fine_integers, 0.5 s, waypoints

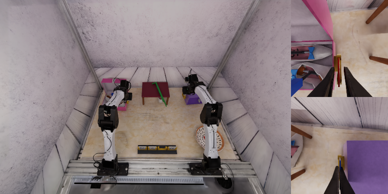R 599 -278 115, 54 5 -84, 8 -100 -1, 2. L 539 250 101, 48 -3 -88, -6 -100 0, 21. Camera -139 71 902, 65 2 -76, 0 -100 -2
59875,-27841,11512,-29785,-1225,-8864,236,53942,24985,10100,30315,-954,7699,2052

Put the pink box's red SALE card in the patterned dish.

59937,-27830,9755,-29890,-1219,-8469,0,54408,25053,10643,30166,-929,8066,1978
